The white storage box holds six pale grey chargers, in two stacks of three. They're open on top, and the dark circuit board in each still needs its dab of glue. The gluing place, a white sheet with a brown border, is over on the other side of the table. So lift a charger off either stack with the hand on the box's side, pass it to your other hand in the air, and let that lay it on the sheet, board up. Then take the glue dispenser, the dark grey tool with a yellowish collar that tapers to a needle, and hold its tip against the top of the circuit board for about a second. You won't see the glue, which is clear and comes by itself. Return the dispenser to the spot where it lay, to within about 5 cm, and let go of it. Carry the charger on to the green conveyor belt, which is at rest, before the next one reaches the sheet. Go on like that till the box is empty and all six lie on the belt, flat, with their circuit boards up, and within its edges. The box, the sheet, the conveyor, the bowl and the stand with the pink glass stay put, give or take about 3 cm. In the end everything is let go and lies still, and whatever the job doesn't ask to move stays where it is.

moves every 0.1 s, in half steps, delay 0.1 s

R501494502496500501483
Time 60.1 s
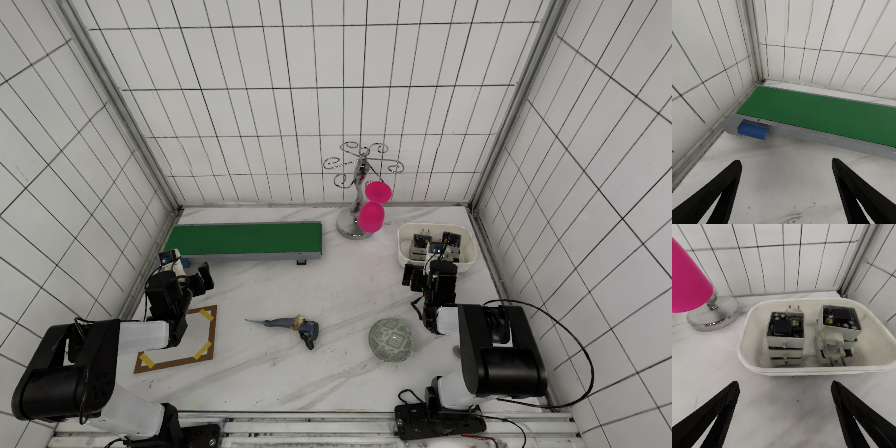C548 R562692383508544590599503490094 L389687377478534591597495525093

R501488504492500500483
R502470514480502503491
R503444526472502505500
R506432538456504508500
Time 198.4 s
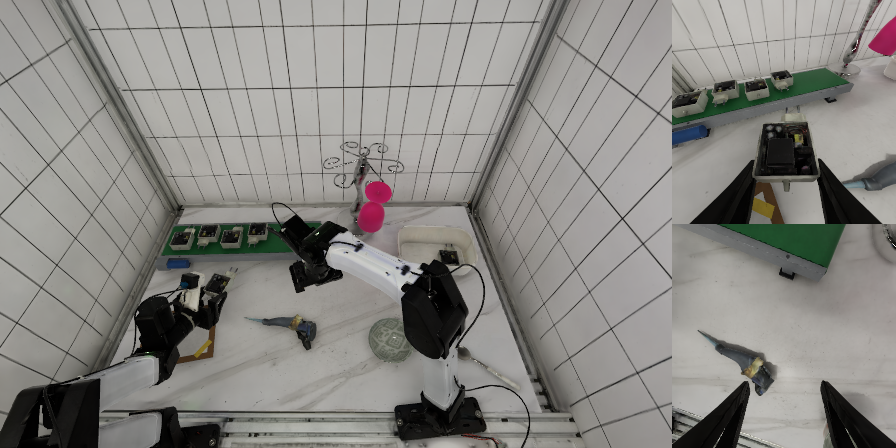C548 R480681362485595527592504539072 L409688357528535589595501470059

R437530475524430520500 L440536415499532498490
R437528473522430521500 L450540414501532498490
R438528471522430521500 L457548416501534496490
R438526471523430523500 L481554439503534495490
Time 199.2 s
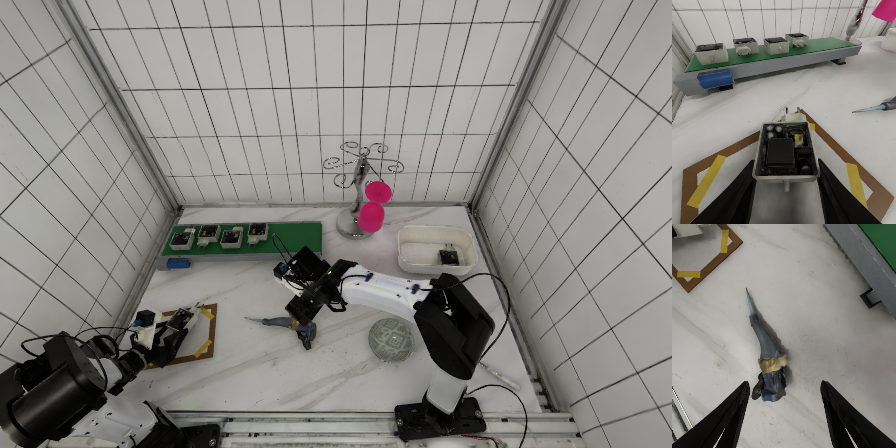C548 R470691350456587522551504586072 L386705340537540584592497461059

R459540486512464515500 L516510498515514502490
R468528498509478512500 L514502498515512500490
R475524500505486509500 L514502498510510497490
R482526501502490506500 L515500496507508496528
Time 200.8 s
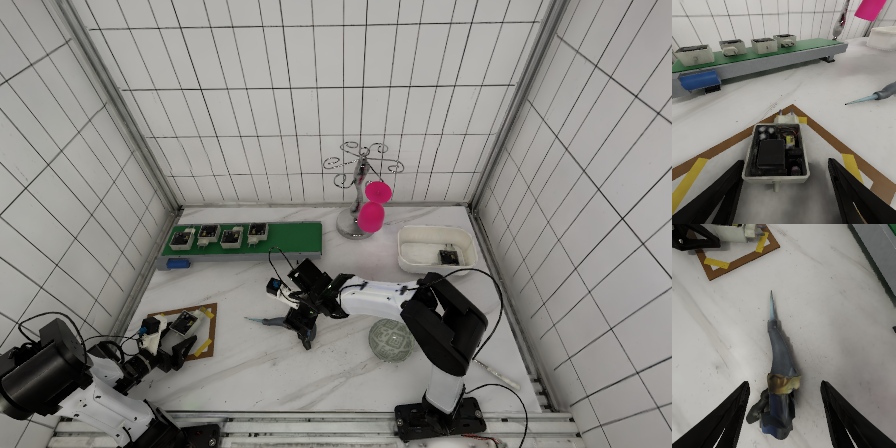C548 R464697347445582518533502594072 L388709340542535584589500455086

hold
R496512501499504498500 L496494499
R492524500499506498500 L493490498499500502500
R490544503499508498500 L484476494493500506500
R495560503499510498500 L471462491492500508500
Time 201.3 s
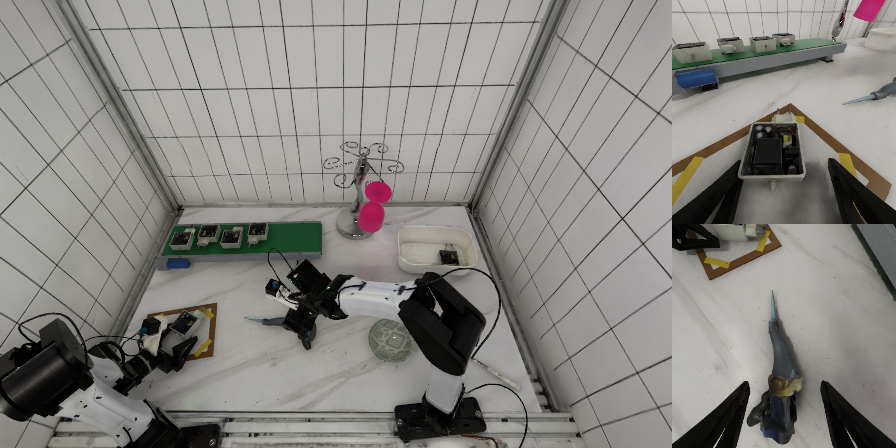C548 R463698347445582518533502594072 L388709339543535583589498455086

R498560507502510499500 L462460481487498512500
R499548511502508501500 L468472465480498510500
R493530514505506503500 L484492455477500506500
R492518515505506505500 L491502453476500504500
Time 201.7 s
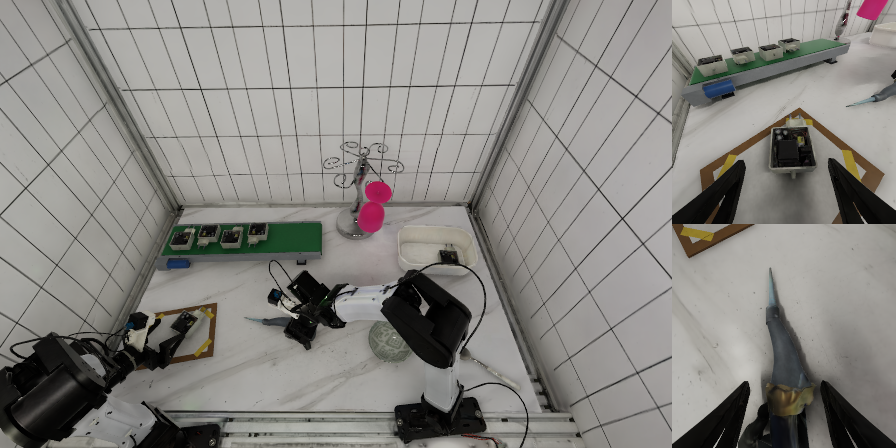C548 R464708345447583517534503594072 L382701338540539583589503455086

R495510514505506503500 L499508465482502503500
R499506511502506501500 L500506477486502504500
R501504510502506499493 L497504488491502505500
R502504508502506499493 L490502494493500506500
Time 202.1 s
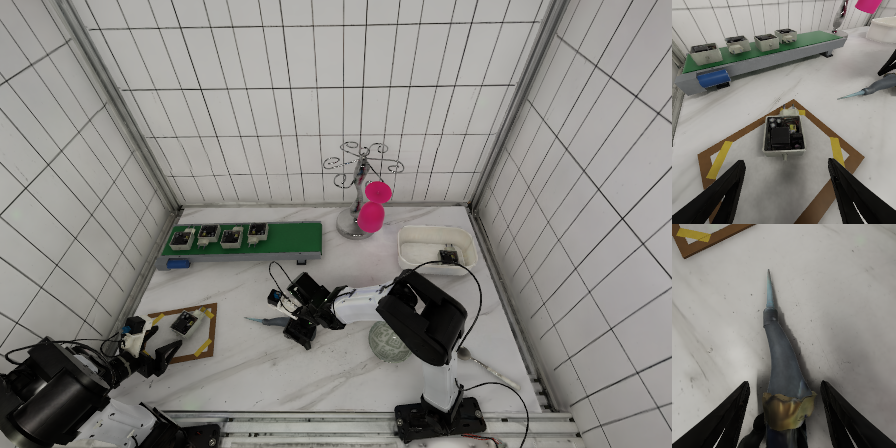C548 R463710346446582518534503594071 L383701333542544579589499454086

R502504508502506499492 L487500497496498507500
R502506508502506499495 L485500500496498507500
R503506505501504498466 L487498499498498507500
R503506503501502498468 L490498501
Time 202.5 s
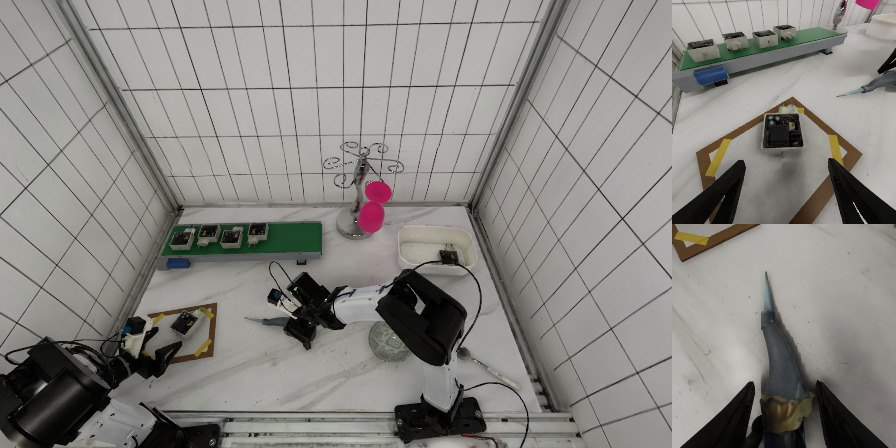C548 R462710347446582519536502593056 L382702333541546579589499454086

R502504501499502498481 L496500499
R502504499499500498481
R502490499499500498481
R502474499
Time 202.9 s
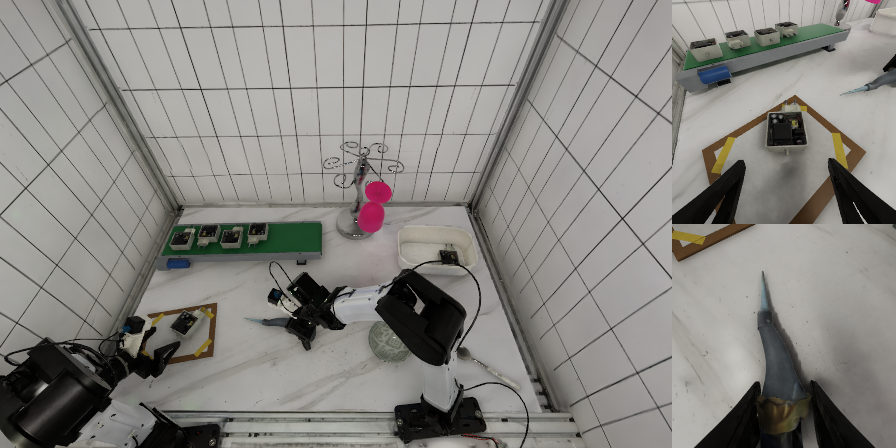C548 R462710347446582520536502593050 L381702333540547579589501454086

R496434499
R491392496
R452364490499500496490
R411344487499500498490
R371358481499500498490
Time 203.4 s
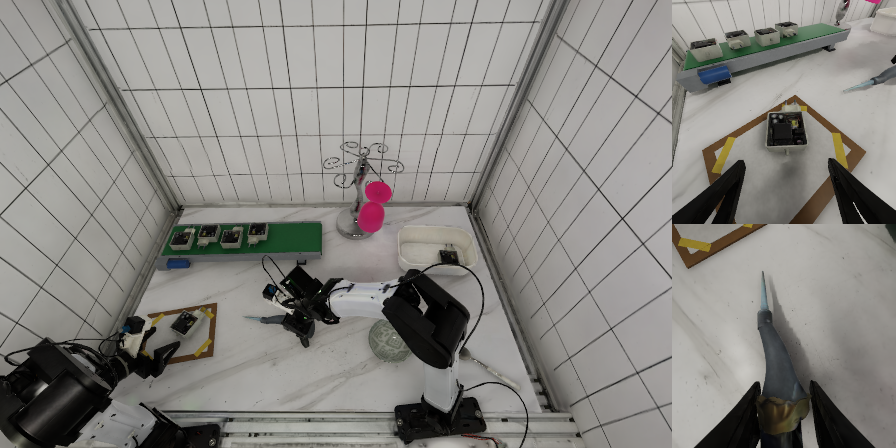C548 R460701347450585518537502593050 L381702333540547579589501454086

R360398473496500493490
R383458471491504484490
R403492472488506478490
R428498480490506480490
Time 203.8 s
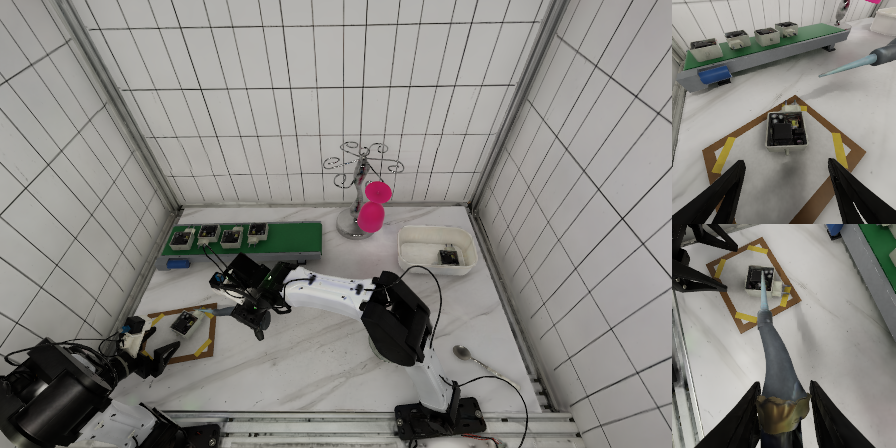C548 R433686343450585516534502594050 L381702333540547579589501454086

R439488487494506487490
R461476492498506494490
R476470494
R491468496
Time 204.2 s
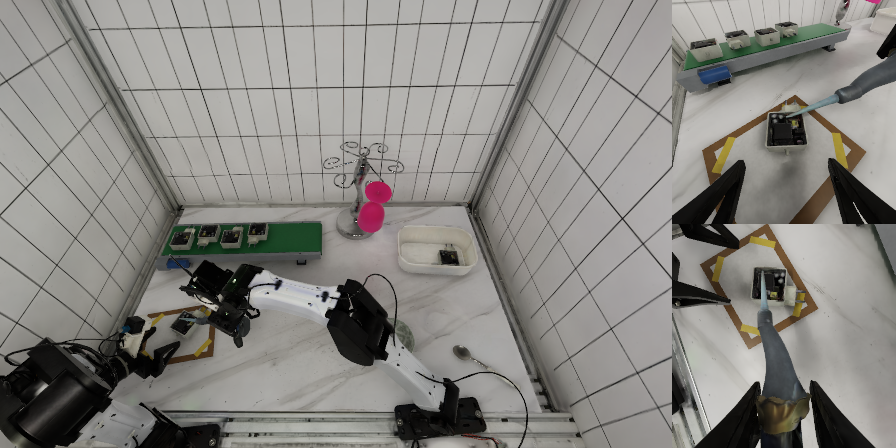C548 R422690340458590514536502593050 L381702333540547579589501454086

R494466502
R495466503
R493464504503500505490
R491464505504500507490
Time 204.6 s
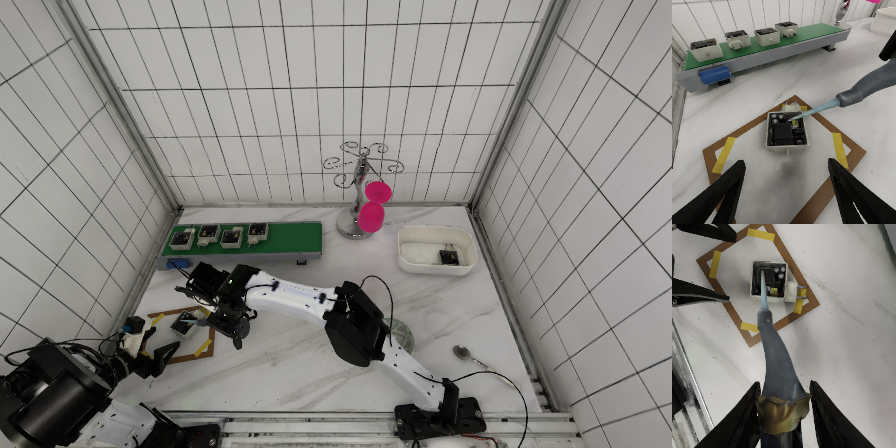C548 R423690340460591514537502593050 L381702333540547579589501454086

R489462505504498507490
R490468503502498508490
R492474502
R498486501
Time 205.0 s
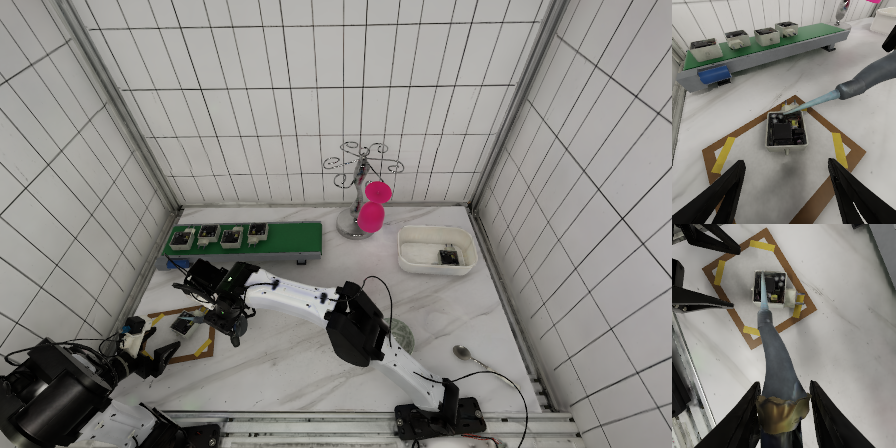C548 R422687340459590515537502593050 L381702333540547579589501454086

R500490500
R500492500
R500492500
R500492500
R500492500
R500494500
R500494500
R500494500
R500494500
R500494500
R500494500
R500506500499500498490
R498518501
R498528501498500494490
R498540501498500492490
R496546501497500490490
R496552501497500488490
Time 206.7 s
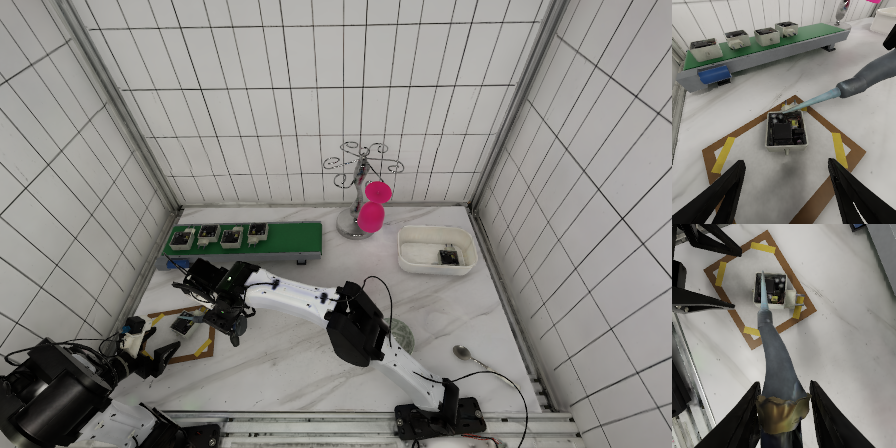C548 R422687340458590515537502593050 L381702333540547579589501454086

R498556501497500488490
R502558499495500489490
R506556498495500489490
R506556498497502488490
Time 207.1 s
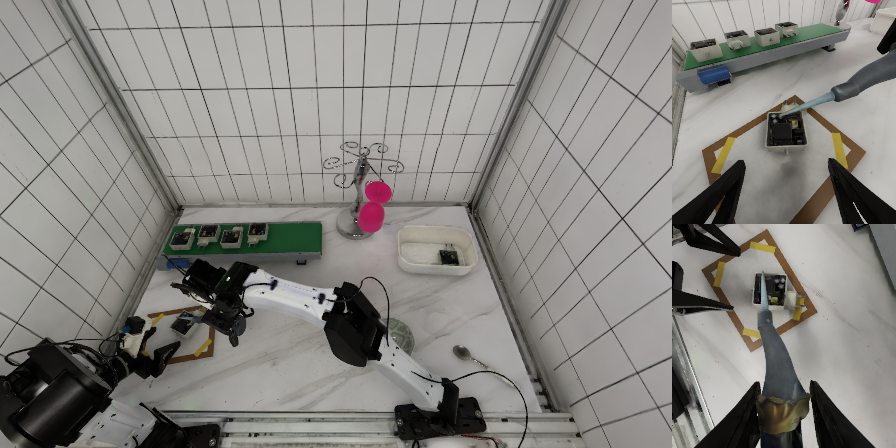C548 R421688341459590515537502593050 L381702333540547579589501454086

R507558496497500488490
R507562496495500489490
R507560496497500488490
R503552497497500490490
R501546498498502492490
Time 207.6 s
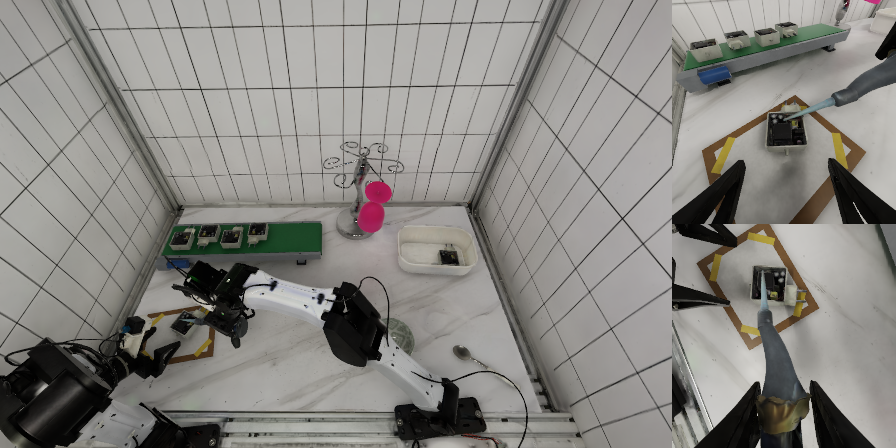C548 R422690340460591514537502593050 L381702333540547579589501454086

R502546499498500492490
R502546499498502492490
R501544498498500492490
R501536498498500494490
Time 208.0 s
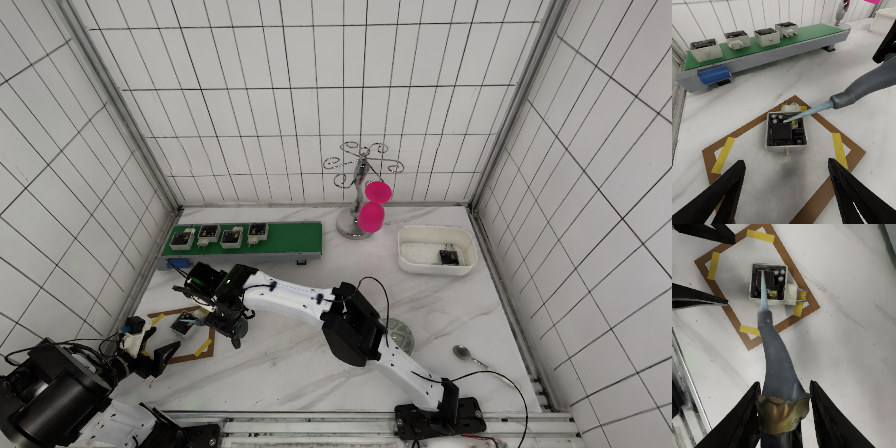C548 R421692340461591514537502593050 L381702333540547579589501454086

R501522498
hold
hold
hold
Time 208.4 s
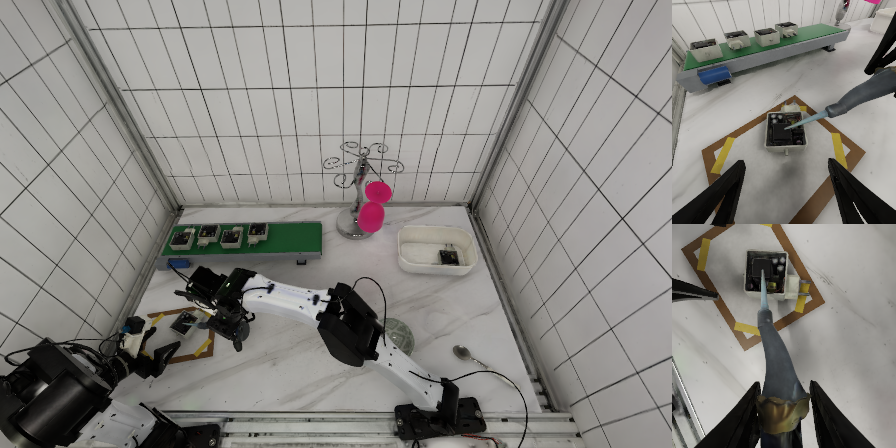C548 R422696340462592513537502593050 L381702333540547579589501454086

R501500498
R503500497
R503500495
R505500495
R505488495501500502490
R507478494501500504490
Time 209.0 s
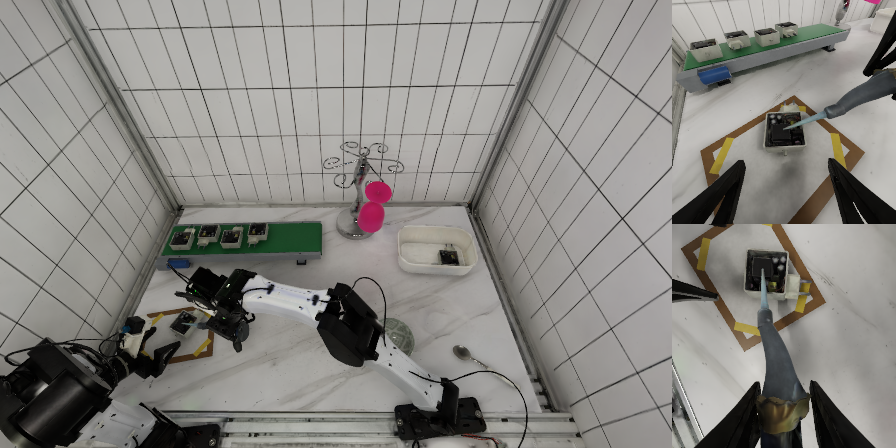C548 R421696340462591513536502593050 L381702333540547579589501454086

R511448493506500515490
R515416494509500525490
R558422507509500527490
R588430526512498530490
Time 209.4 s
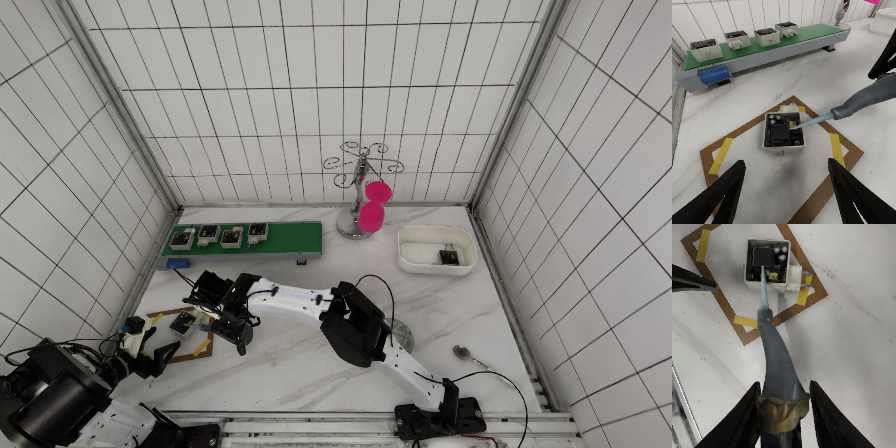C548 R425697338461591514536502593050 L381702333540547579589501454086

R612446547513498532490 L502498506495500503491
R618458568514496536490 L506498513487500506491
R607472573514496536490 L513496525475498513495
R596482563516492535490 L515500533462496519500
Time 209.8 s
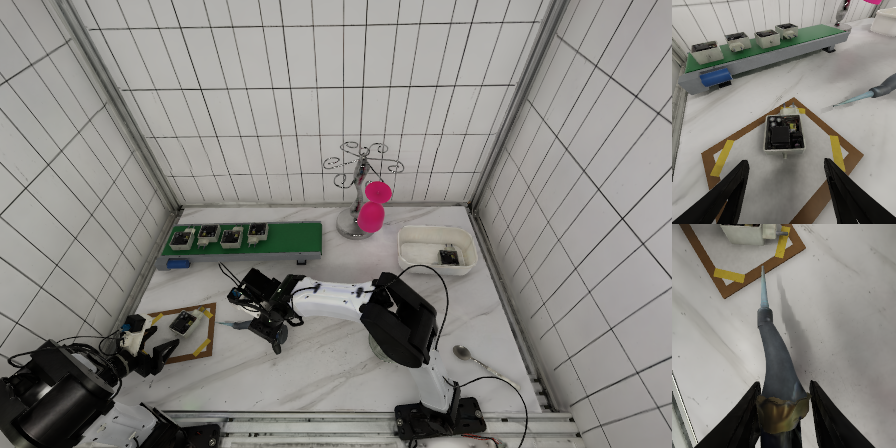C548 R449698341457589515537502593050 L383700334540549578589501454077

R551496542515488533490 L510504537452492523500
R516508529514486529490 L498506538449486524500
R482506519514486527490 L490506538447484525500
R469504517511490526490 L490506532447482525500
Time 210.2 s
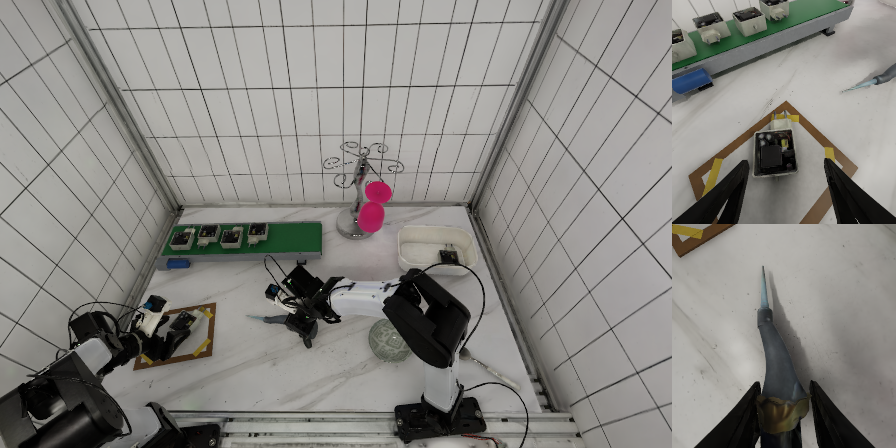C548 R464705347453587517538502592050 L388699339539563568586502449077

R469502517510492520490 L488512524452482523500
R473506516507494517490 L488524516458482522500
R479504514504496514490 L485536504465484518500
R482498511503498512490 L484536502475486513500
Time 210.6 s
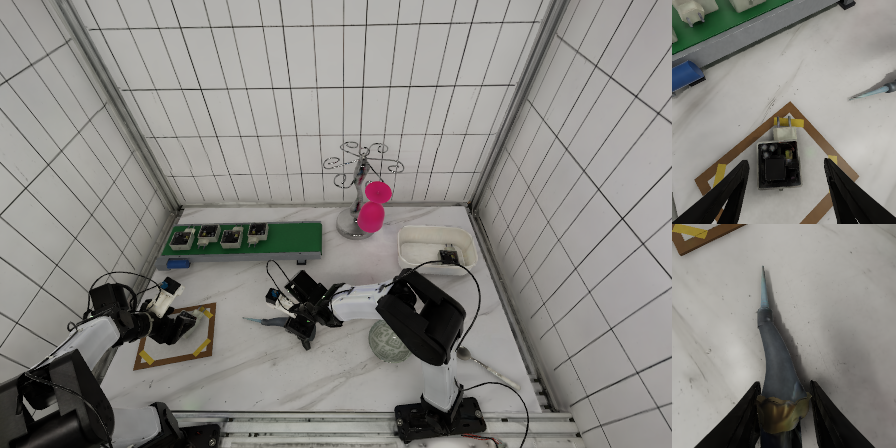C548 R462709347448583518534501594050 L390698345530579553588500452077

R484494510503498512523 L480524503485490512500
R488494509503498510523 L481512507490492511500
R490494511502498508518 L484504509494494510500
R497500505 L486502510496496509500
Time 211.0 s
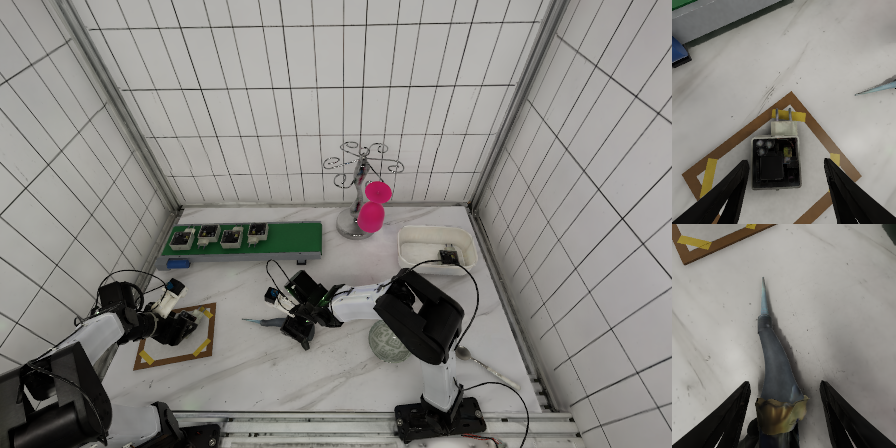C548 R460708348444581519534501594071 L389702344526584548589498455077

L486502510498496509500
R502504501 L486502510498498509500
R502504499 L488500509498498507500
R502504501 L490498509
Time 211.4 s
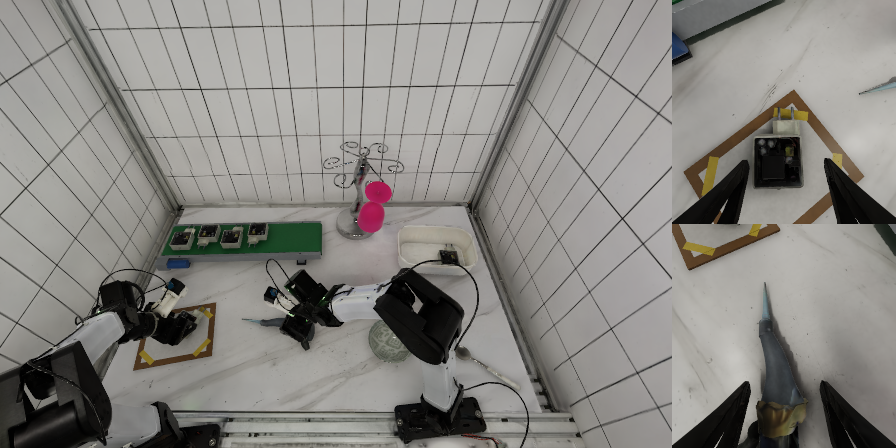C548 R460708348443580519533501594071 L389702344524585547590499456077

R502504501 L495498505
hold
hold
hold
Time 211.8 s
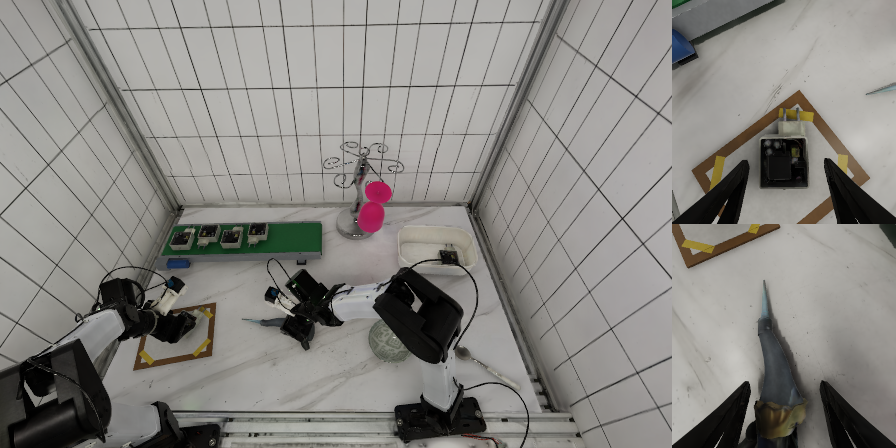C548 R460708348443580518533502595071 L388702345522585547590500457077

hold
R500486500 L501512502
R500472500 L499524502
R502430499 L498536501
R501386502 L499546498
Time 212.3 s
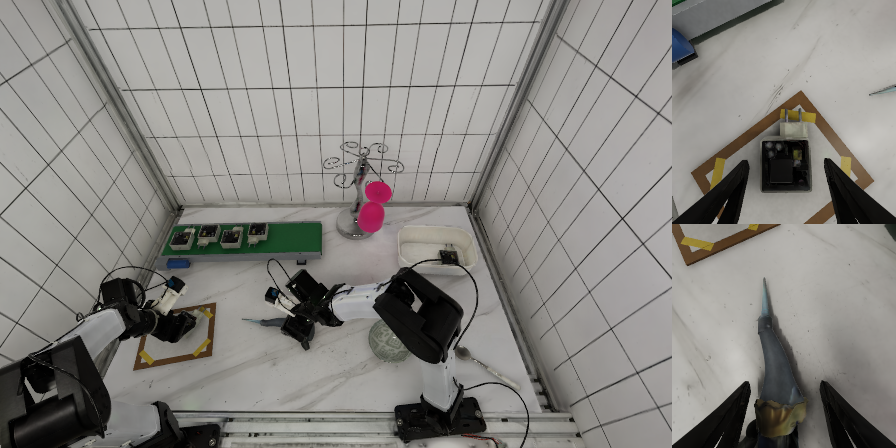C548 R461709348444581517533502595071 L387703346522585547590501457077

R534358512501510502500 L501542496
R573358518498520501500 L499536498
R627410520490532492505 L498520499
R656458518484538486505 L499514498
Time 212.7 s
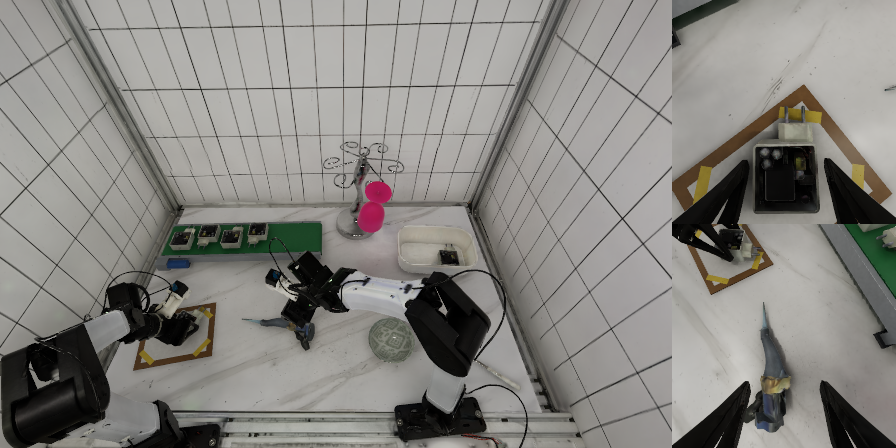C548 R465690351443579522537501593072 L387709346523586546590500457077

R670492514479542485500 L501510496502502501494
R676506507477544483500 L502510493500502500494
R671504506479544485500 L503512489499500498493
R664494508480544489500 L505512488
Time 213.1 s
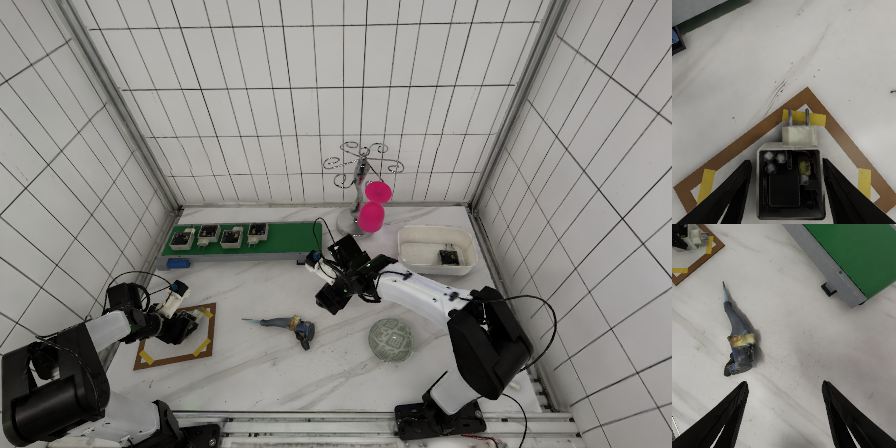C548 R488686357452583528555504583075 L387709347522585548590501457072

R661492506482542488500 L503510489498502499474
R661496504480540489500 L501504496500502500476
R660498501480538489500 L499500498500500500487
R658496501480536489500 L499500498500500500487
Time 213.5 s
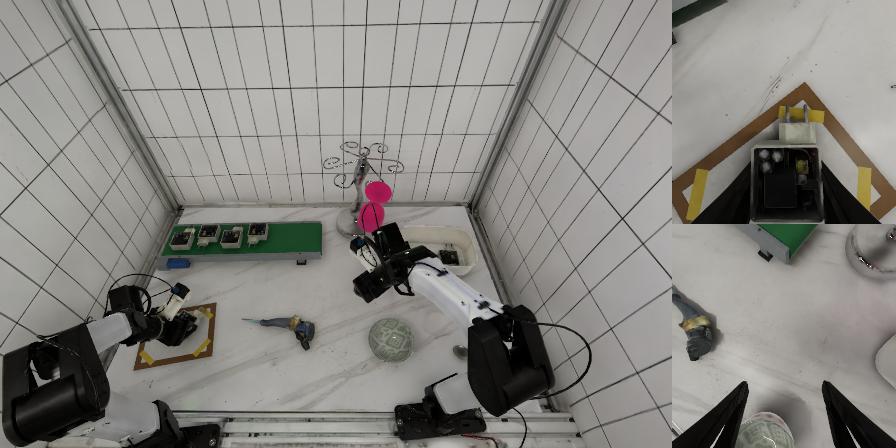C548 R519686364466588533578507562075 L387710346522585547590501456058

R652490505483536490500 L499486498500500500487
R648480510487534489500 L499470498
R645482517487534489500 L505428503
R646488519483534490500 L506384509502498499490
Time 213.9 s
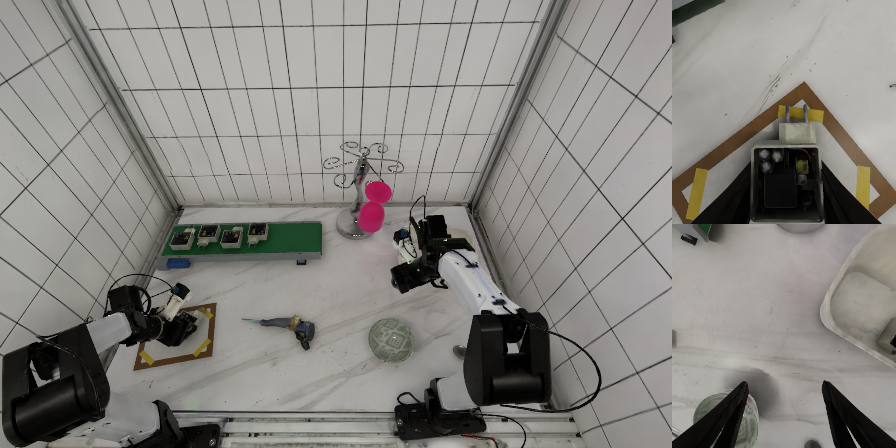C548 R546685368479592533591507540075 L388710345523586546590500456058

R643492532483536490500 L530360544506492500490
R642492545484538488500 L557362567504486499490
R628494567486538487500 L593412585498480494490
R617496582488540487500 L601450597494470493490
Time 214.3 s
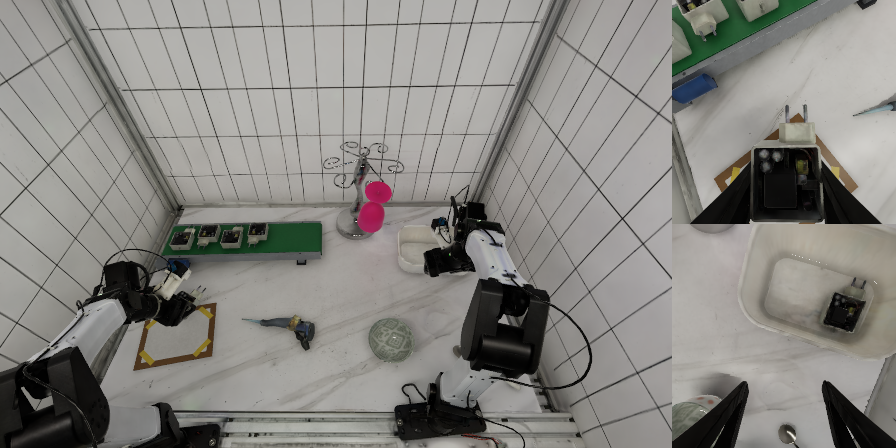C548 R570685377489594531598506519075 L393690353522583551589504455059

R592498604491542488500 L597476608495460495490
R574498615491544490500 L591478625499456498490
R548522603486538493500 L585466639510452499490
R529548583481532497500 L586454649516452500490
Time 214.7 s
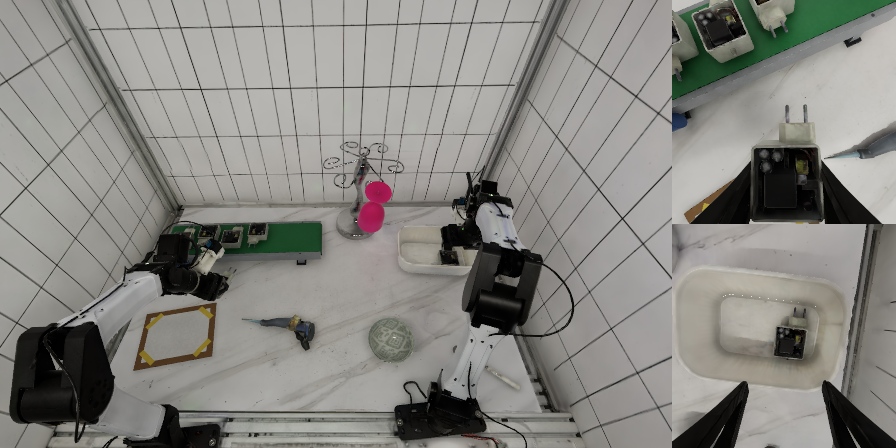C548 R587685397499595531600501500075 L413690367519587545593499463059

R507572535473522499500 L588452650518452499490
R496580501469514502500 L591454647516454498490
R492560479473510501500 L592458643516456498490
R495534483481508499500 L592462635512456499490
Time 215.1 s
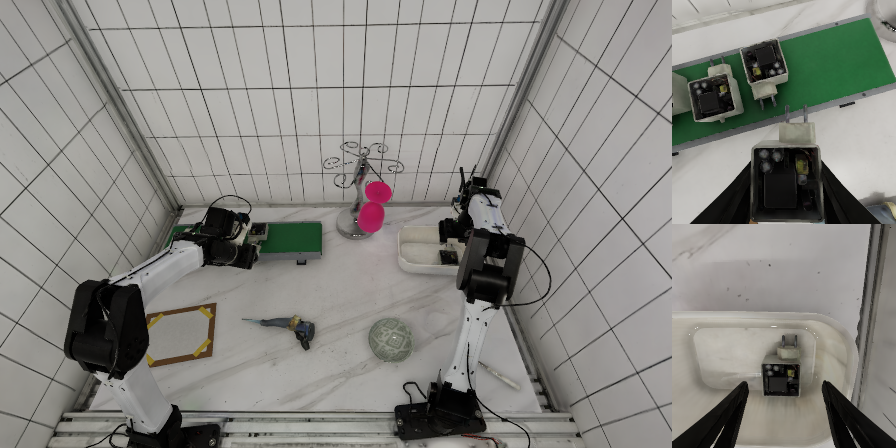C548 R589698406500598521600502491075 L430687390513585551597499477059

R497510490491506496500 L586470620508458500490
R498498494495504495500 L581478609504460501490
R498494492495502497500 L552510571497468505490
R496494493495502497500 L527538540492474508490
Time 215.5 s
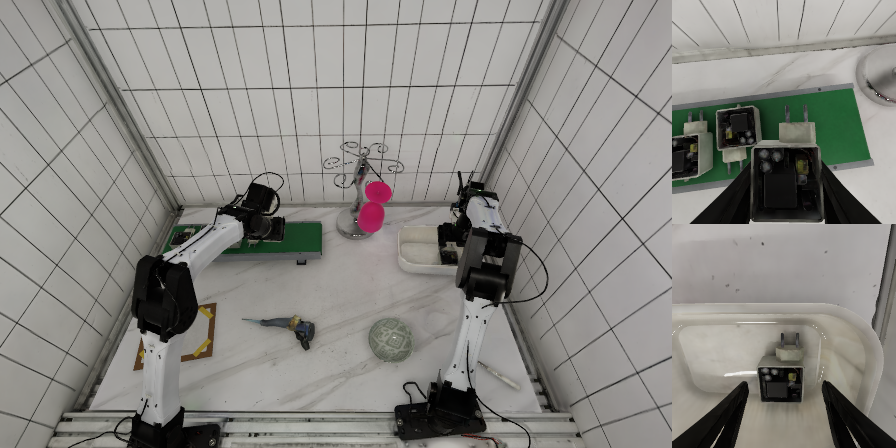C548 R589701405499598517599502489075 L447684412507582556600498491059

R496494493495502497500 L500548506488480509490
R498494494495502495500 L493538498490486509490
R497494495495502497500 L492508500498490507490
R497496497 L496484507505492505490
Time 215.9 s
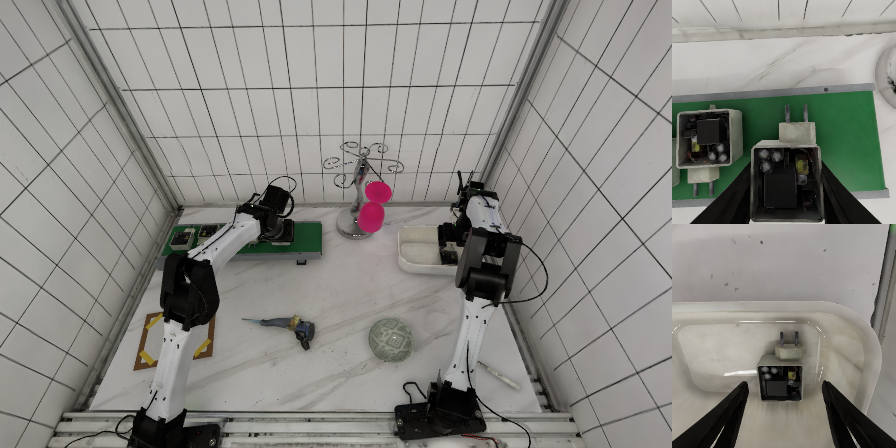C548 R589701405500599517599502489075 L450694413501587549600500497059

R497502495 L499474513509492504490
R498506494 L499474513509492504490
R501504498 L499474513509494504490
R500504500 L499476513509494504490
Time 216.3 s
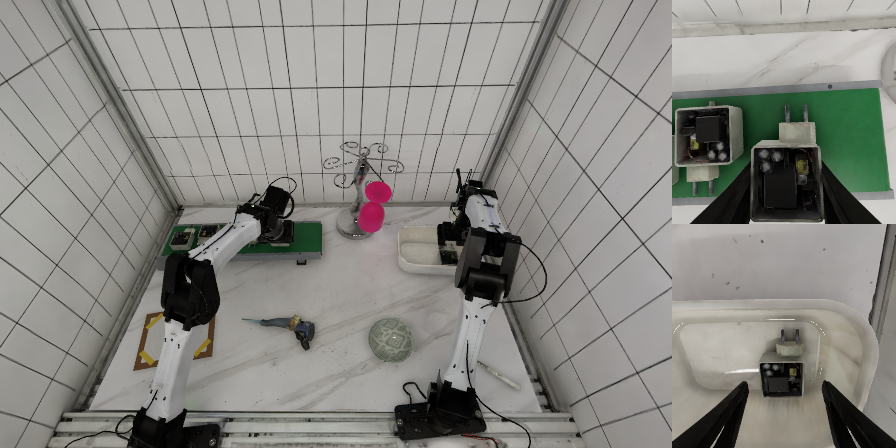C548 R589700404501599515599501488075 L450694413500587549600501498059

L499482511507494502490
L498490507504496501490
L501496502
hold
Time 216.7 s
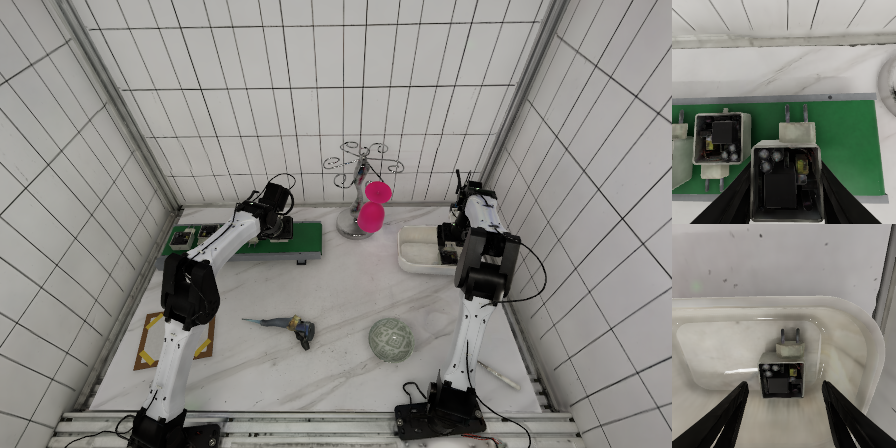C548 R589701404501599514599501488075 L449691415498586552600502501059

L503502497
L503502497
L504502499
hold
hold
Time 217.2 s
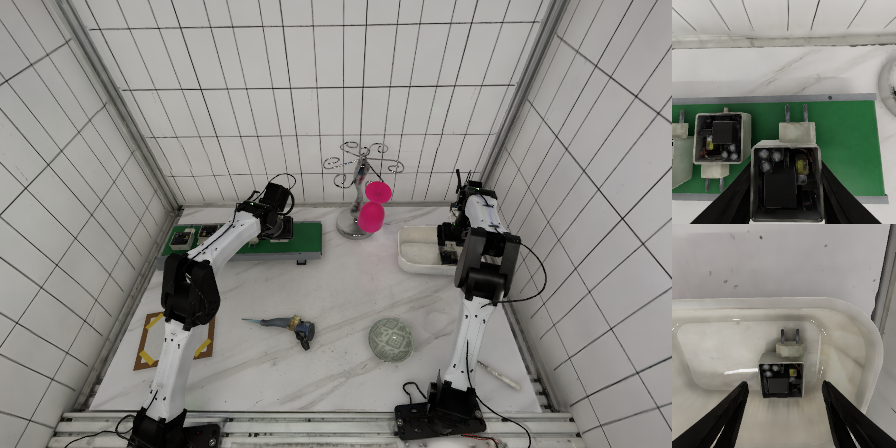C548 R589701404501599515599501488075 L449691415497585552600502502059

hold
R499508502500498500500 L502512499
R495518503498498501500 L502522499
R495530505494498502500 L502528499
R495540505492496502500 L502528501
R497544503490498503500 L503520505
R497542497490498503500 L503516505
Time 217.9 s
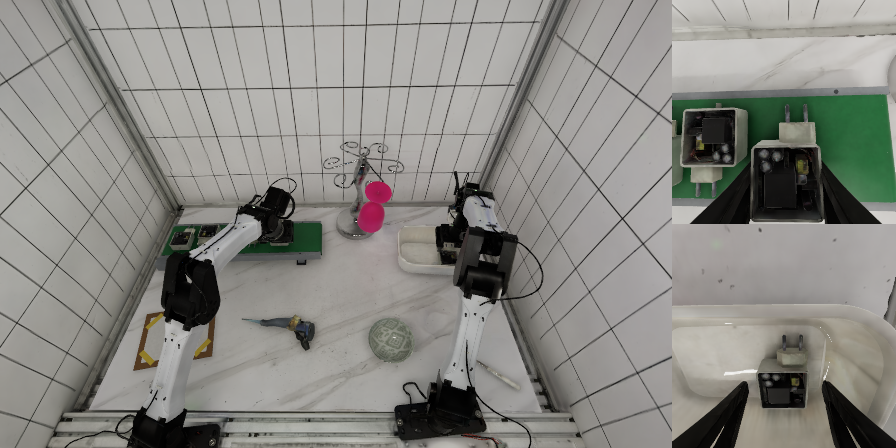C548 R588705405500599512599501489075 L449695414497586551600503502059

R497532497492498502500 L503512505502500499514
R497526497492498502500 L503506503502500499514
R498516499 L503502503502500499512
R497510497
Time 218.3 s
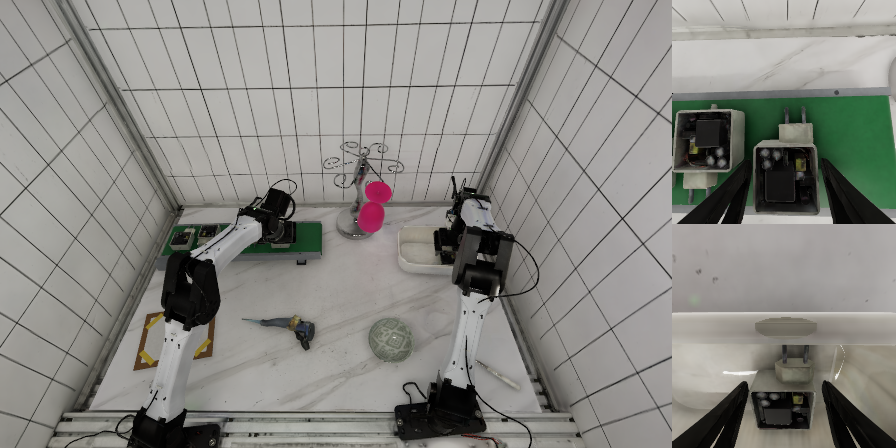C548 R588710405499600509599502489075 L449696414497586552600502501071

R497506495496498501495 L500490500502500499500
R497504495496498501495 L500478500504500499500
R497506495496498501493 L499456498508500498500
R497506495 L500434500514500496500
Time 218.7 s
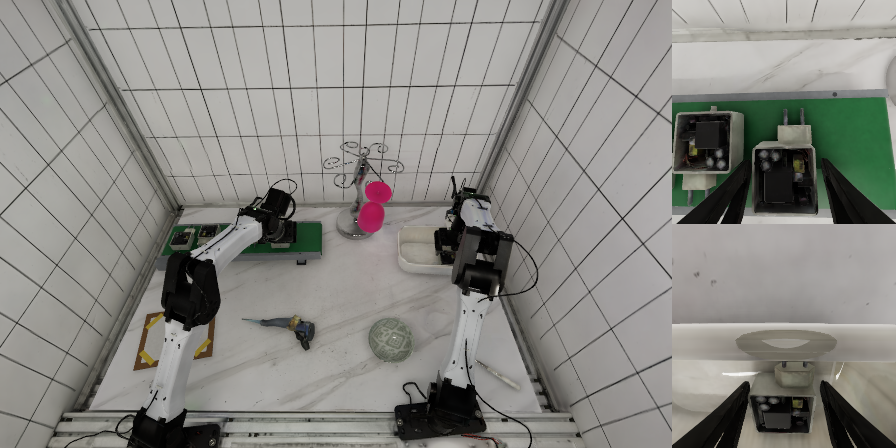C548 R588710406499600509599502489071 L449696415498585552600502501072

R496506493498498501475 L508408469525504493500
R498506494498498501477 L517382441537510490500
R498504494498500501487 L533386400546518488505
R500504494498500501487 L551394391558526484505
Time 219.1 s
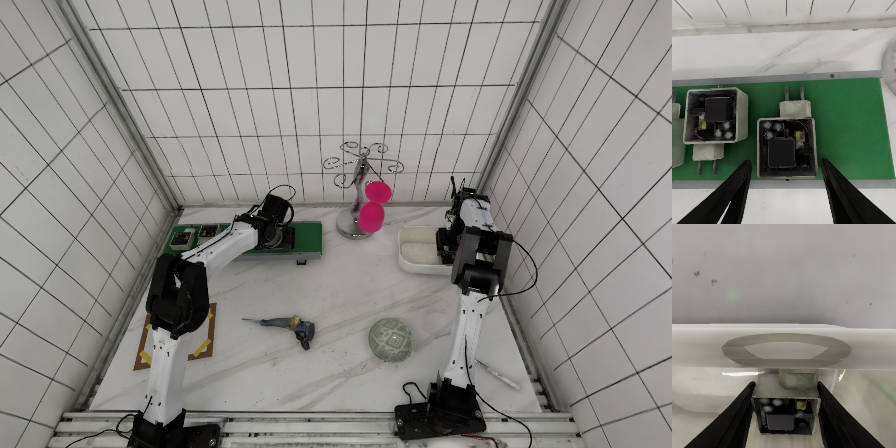C548 R588710406499600508599502489059 L449693405499583555600502499073

R500492494500500500487 L559420381560530486500
R501480496504500499490 L560438383560530486500
R501460496508500498490 L558440385562528485500
R501440496514500496490 L556436384564528483500
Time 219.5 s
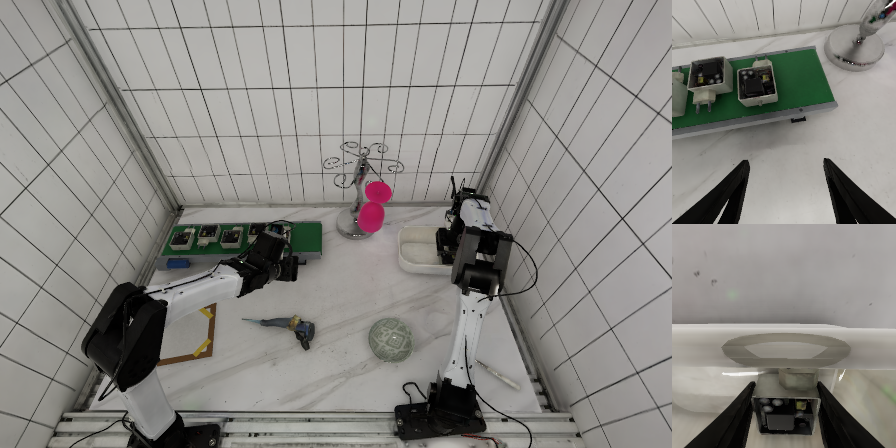C548 R588710406499600509599502489059 L457689379512571569599500483076

R502402499521500494490 L553430390564526483500
R504362507532500489490 L551428395559524482500
R502332491537506490490 L544432416554518484500
R500324469535512491490 L533438429545514484500
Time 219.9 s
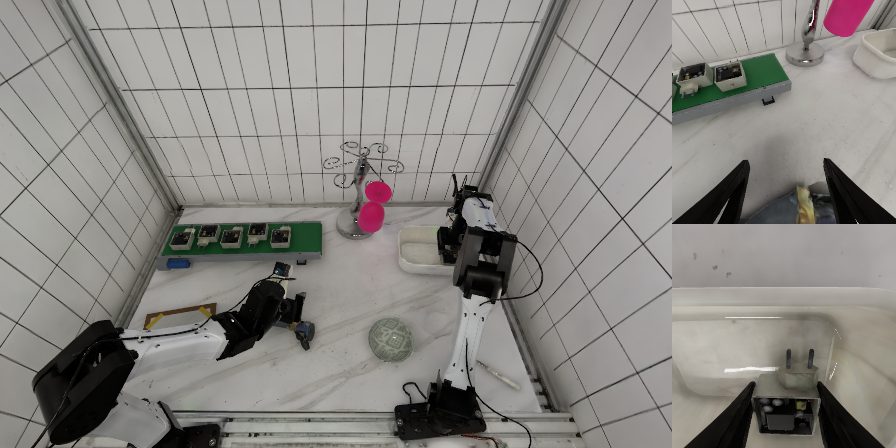C548 R587703403500599512599501489059 L465688356528553580594502466076

R483372422515524496490 L520444457536506486500
R471426386499536502490 L510450475528502488500
R439472367483542507490 L504454493520500490500
R414488372480542510490 L500462500514500492500
